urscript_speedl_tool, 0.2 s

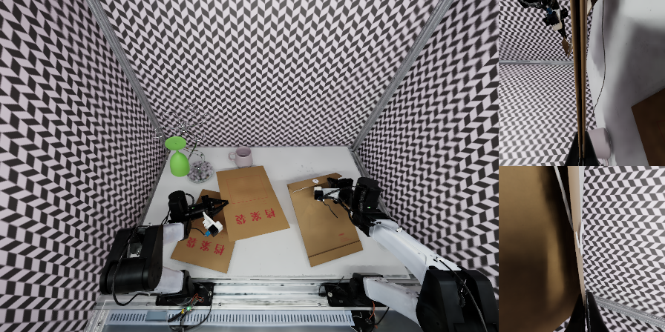R 340 632 426, -20 40 90, -10 -92 39, 2. L -105 667 339, 93 11 36, -9 99 -8, 2. Camera 798, -1 78 63, 100 1 0

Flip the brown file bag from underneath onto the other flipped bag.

speedl(in_tool([-0.004, 0.115, -0.178, -0.20, 0.00, 0.01]), a=5) # right
rq_move(255) # right
speedl(in_tool([0.000, 0.000, 0.000, 0.00, 0.00, 0.00]), a=5) # left
rq_move(255) # left
